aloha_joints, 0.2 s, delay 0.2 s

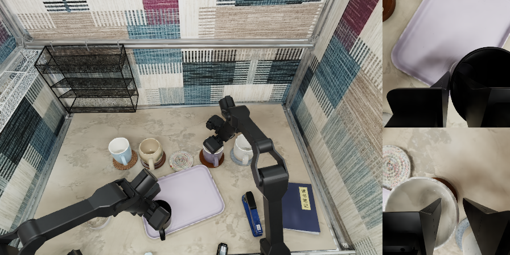R joints 11 126 107 -57 -12 -30, 467 -181 69, 19 24 -95, 68 -73 -5, 34. L joints -48 79 49 -40 1 -8, 194 80 76, 22 -28 -94, -65 -75 7, 7. Camera -101 -60 883, 63 -1 -78, -4 -100 -2
[-0.842, 1.373, 0.862, -0.696, 0.024, -0.146, 0.08, 0.184, 2.202, 1.865, -0.995, -0.202, -0.528, 0.40]

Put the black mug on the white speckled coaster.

[-0.808, 1.402, 0.982, -0.786, 0.034, -0.115, 0.00, 0.181, 2.178, 1.926, -1.082, -0.201, -0.527, 0.44]
